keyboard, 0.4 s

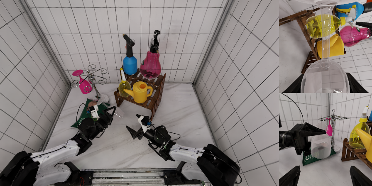R -33 675 364, -79 -7 60, 60 0 80, 87. L -153 677 433, 55 7 83, 24 -97 -8, 66. Camera 887, 0 76 65, 100 0 0

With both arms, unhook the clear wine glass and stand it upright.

L> d25 f4 s3 k1 e3 l1 x18
